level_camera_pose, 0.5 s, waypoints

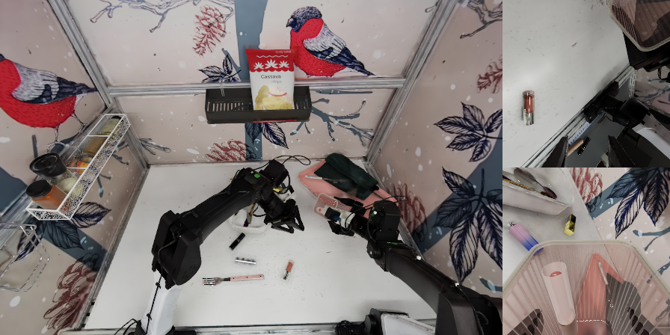R 273 662 435, -45 38 80, 41 -71 57, 68. L 127 633 345, 65 71 -28, 69 -70 -18, 33. Camera 817, -1 72 70, 100 2 0
R568665359455538580541429557068 L532658336565571472569430482033

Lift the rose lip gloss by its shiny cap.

R580667373469521593577448537050 L530664331557582502576448462034
